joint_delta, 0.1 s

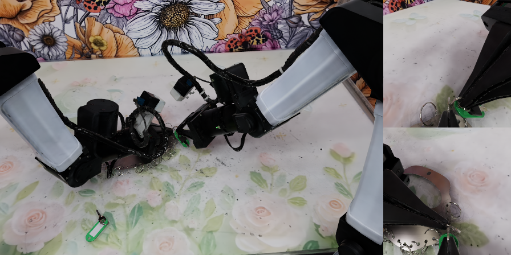R joints 30 103 40 22 -25 -9, 327 -34 42, 39 71 -58, 81 -56 -14, 2. L joints -36 118 33 64 18 6, 331 2 33, 55 -76 -34, -81 -58 0, 2. Camera -137 -39 512, 71 -3 -71, -6 -100 -2

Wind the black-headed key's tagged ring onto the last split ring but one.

R499505502501499501498 L498499499500501499498
